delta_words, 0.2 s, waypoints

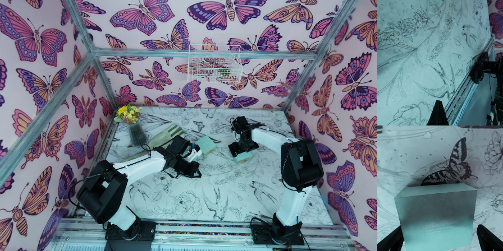R 295 812 496, 14 97 20, 93 -20 30, 95. L 56 754 328, 71 70 -10, 60 -68 -42, 0. Camera 861, 1 77 64, 100 -1 0

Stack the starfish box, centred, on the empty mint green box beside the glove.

R right 5 down 3 away 5 tipaway 0 open 1 L right 0
